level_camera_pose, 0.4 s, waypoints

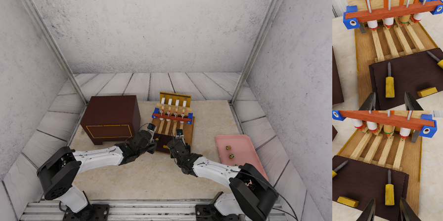R 62 772 436, -5 61 79, 100 0 7, 36. L -76 763 461, 37 61 70, 89 -3 -45, 40. Camera 881, -1 74 67, 100 1 0
R515693359495561579600500507036 L481691365537561570589497455040

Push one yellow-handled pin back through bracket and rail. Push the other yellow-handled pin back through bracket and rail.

R516693359495561579600500506036 L480692365536563569589498455039
